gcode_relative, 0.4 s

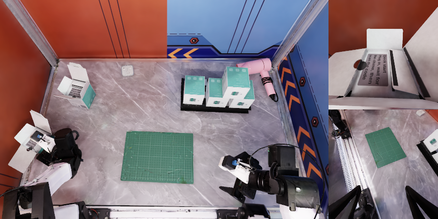R 133 -214 210, 27 58 -77, 91 -42 0, 93. L 268 482 81, 34 85 -40, 91 -40 -8, 81. Camera 6 -14 950, 44 1 -90, 1 -100 -1

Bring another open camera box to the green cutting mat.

T1 G91 G1 X0.0 Y0.0 Z0.0 A0.0 B0.0 C0.0 S93.6
T2 G91 G1 X0.7 Y-0.1 Z0.0 A0.1 B0.2 C0.1 S74.7
